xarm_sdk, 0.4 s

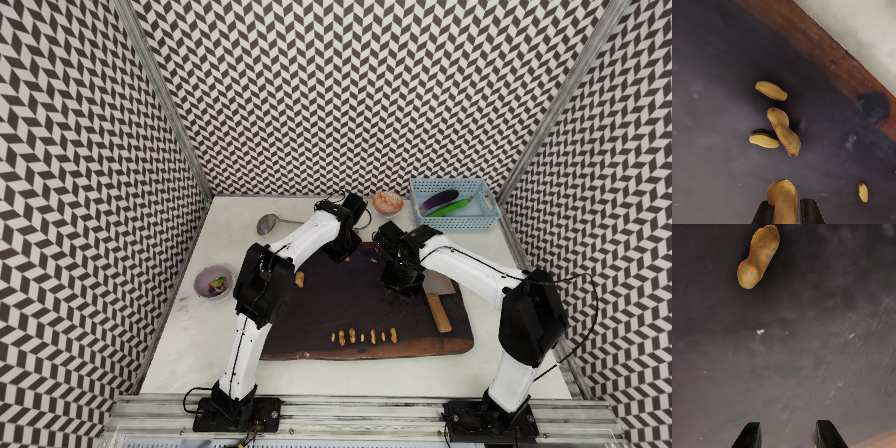R 283 -94 102, 3 2 -100, -43 -90 -3, 31. L 411 49 91, 19 -12 -97, 61 -76 21, 14. Camera -101 74 865, 63 0 -77, 1 -100 1
right.set_servo_cartesian([283.0, -93.9, 102.4, -178.4, -0.8, -25.3])
right.set_gripper_position(279)
left.set_servo_cartesian([410.6, 48.8, 91.2, 167.6, -4.2, 39.7])
left.set_gripper_position(123)

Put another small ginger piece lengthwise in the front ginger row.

right.set_servo_cartesian([317.3, -104.4, 95.8, -179.7, -0.1, -38.9])
right.set_gripper_position(281)
left.set_servo_cartesian([341.5, 66.3, 98.9, 171.2, -6.4, 27.9])
left.set_gripper_position(0)
